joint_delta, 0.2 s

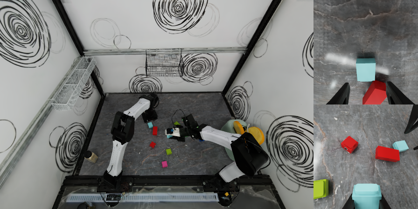R joints 32 90 48 -12 -32 -54, 266 -33 89, 15 71 -69, 97 2 23, 31. L joints -25 129 111 -71 0 -47, 400 110 57, 0 -1 -100, 35 -94 1, 51. Camera -125 55 885, 64 0 -77, -1 -100 -1

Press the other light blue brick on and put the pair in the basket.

R474454427644421423469 L500500500500500500499
